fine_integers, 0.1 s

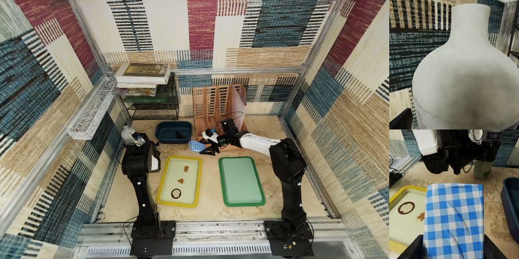R 354 82 159, -16 94 -30, 99 17 0, 59. L 418 481 151, 54 84 8, 84 -54 3, 91. Camera -160 91 882, 66 3 -75, 1 -100 -3
35394,8244,15925,-12884,-15185,-9409,5928,41835,48084,15133,-15324,-8662,-16867,9058

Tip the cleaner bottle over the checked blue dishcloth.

35388,8240,15917,-12884,-15185,-9409,1855,42324,47741,13420,-15880,-8353,-16650,9160
